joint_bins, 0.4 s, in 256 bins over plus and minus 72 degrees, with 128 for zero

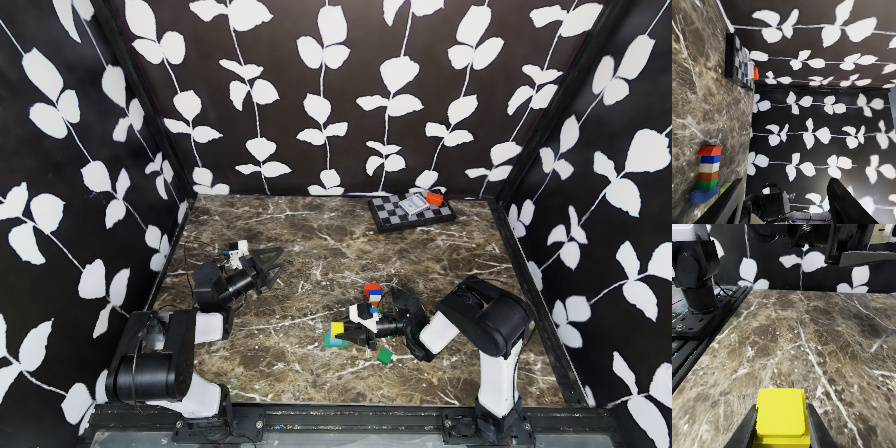R joints 41 113 26 70 -51 -14, 201 33 84, -2 98 -18, 100 2 1, 31. L joints 3 87 21 64 54 -89, 338 188 196, 63 -78 -1, 3 1 100, 60. Camera -125 52 898, 64 -1 -77, 0 -100 1

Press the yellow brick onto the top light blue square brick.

128 128 128 128 128 128 0 128 128 128 128 128 128 164
